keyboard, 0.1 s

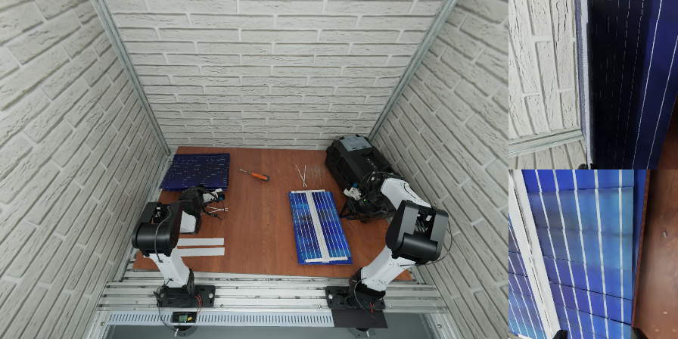R 390 788 399, -42 91 -2, 91 42 -1, 40. L -246 792 553, -4 30 95, 1 95 -30, 3. Camera 878, 0 77 64, 100 0 0

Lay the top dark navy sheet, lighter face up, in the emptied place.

L> r3 x2
